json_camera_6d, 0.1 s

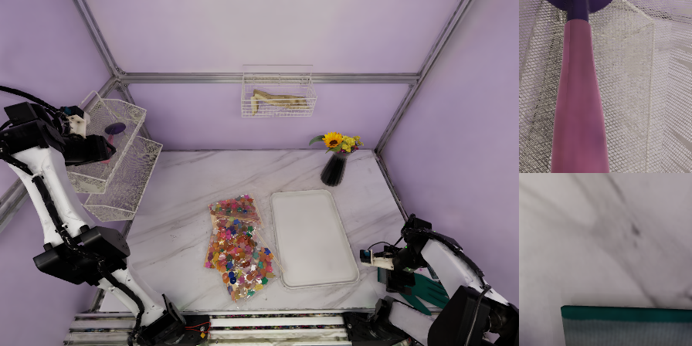R 426 335 714, 0 68 73, 32 -70 64, 91. L -460 -63 641, 0 -6 100, 98 -20 -1, 46. Camera 795, 1 -64 -77
{"right": {"position": [0.426, 0.335, 0.714], "rotation": [-0.948, -0.230, 0.219, 0.317, -0.696, 0.644], "gripper": 0.091}, "left": {"position": [-0.460, -0.063, 0.641], "rotation": [-0.201, -0.978, -0.060, 0.980, -0.201, -0.014], "gripper": 0.046}}

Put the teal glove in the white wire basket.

{"right": {"position": [0.429, 0.336, 0.727], "rotation": [-0.945, -0.233, 0.229, 0.326, -0.720, 0.613], "gripper": 0.092}, "left": {"position": [-0.451, -0.077, 0.610], "rotation": [-0.233, -0.961, -0.151, 0.972, -0.236, 0.000], "gripper": 0.046}}
